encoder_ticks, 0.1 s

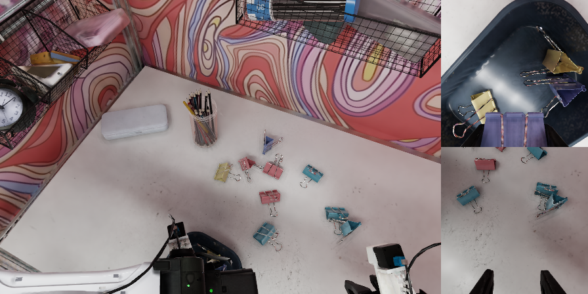R joints 6 66 46 -35 -18 -24, 291 -225 152, 51 36 -78, 57 -82 -1, 43. L joints -61 96 71 -67 -10 -100, 164 69 100, 12 12 -98, 64 -77 -1, 49. Camera 135 -10 722, 48 21 -85, 40 -92 0
2113,2799,2568,1651,1846,1779,43,1355,3144,2851,1290,1933,911,49

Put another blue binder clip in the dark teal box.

2113,2800,2568,1651,1846,1779,43,1355,3146,2847,1299,1933,912,38
